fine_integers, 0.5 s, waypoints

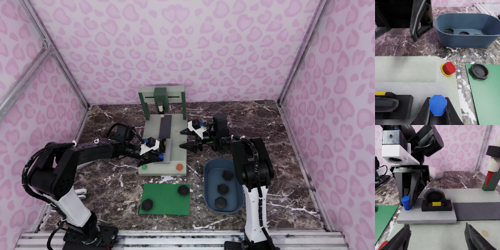R 398 -5 130, -9 99 -12, 100 9 -1, 67. L 315 86 96, 9 -88 -47, -99 -10 0, 19. Camera -123 -116 898, 62 10 -78, 12 -99 -3
39810,-520,13047,-12279,-13339,-10806,6744,31466,8589,9573,16527,-14922,9881,1889

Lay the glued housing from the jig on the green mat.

38703,5040,11637,-11826,-12800,-10945,6752,30977,8527,9583,16790,-14743,9731,1332
